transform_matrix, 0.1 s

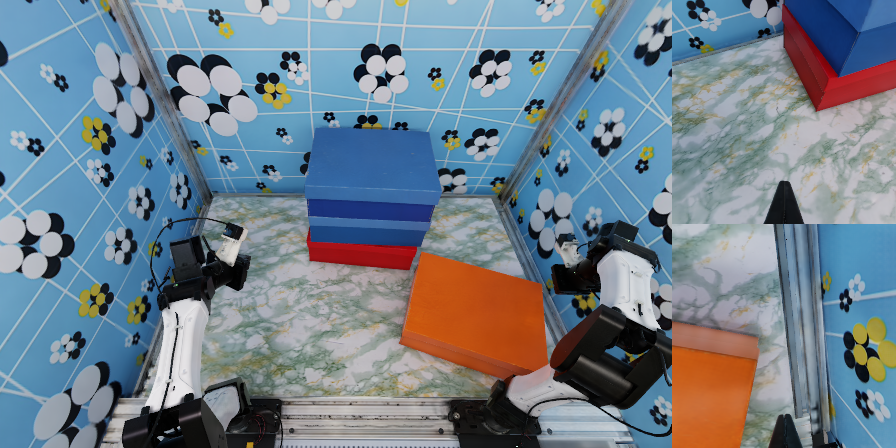R 267 -506 164, 23 -16 -96, -10 -98 14, 0. L 316 304 209, 73 -35 -59, -42 -91 1, 0. Camera -118 73 885, 63 0 -77, 1 -100 0
right matrix: 0.968 -0.099 0.228 0.267 -0.063 -0.985 -0.162 -0.506 0.241 0.143 -0.960 0.164; gripper: 0.000
left matrix: 0.537 -0.417 0.733 0.316 -0.234 -0.909 -0.346 0.304 0.811 0.014 -0.585 0.209; gripper: 0.000

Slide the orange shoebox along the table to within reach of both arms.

right matrix: 0.975 -0.064 0.213 0.242 -0.028 -0.985 -0.169 -0.517 0.221 0.159 -0.962 0.166
left matrix: 0.536 -0.418 0.733 0.316 -0.235 -0.908 -0.346 0.304 0.811 0.013 -0.585 0.209
